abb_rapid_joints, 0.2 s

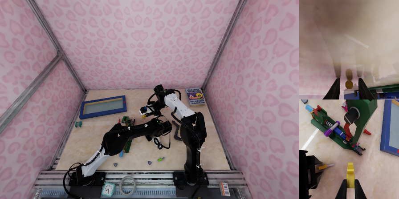R joints 22 113 99 -63 -38 -94, 352 -48 165, -8 65 -76, 87 41 26, 13. L joints -62 140 115 -68 -25 82, 280 -62 15, 33 27 -90, -59 81 2, 30. Camera -114 -80 884, 64 1 -77, 0 -100 -2
T_ROB_R: MoveAbsJ [22.1,112.9,99.2,-63.3,-38.5,-94.2], vmax, fine, tool0;
T_ROB_R: g_MoveTo 13.0;
T_ROB_L: MoveAbsJ [-61.9,140.5,115.2,-68.4,-25.3,81.7], vmax, fine, tool0;
T_ROB_L: g_MoveTo 30.5;

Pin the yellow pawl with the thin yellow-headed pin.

T_ROB_R: g_MoveTo 0.0;
T_ROB_L: MoveAbsJ [-60.5,138.7,112.9,-66.4,-24.9,82.4], vmax, fine, tool0;
T_ROB_L: g_MoveTo 30.9;
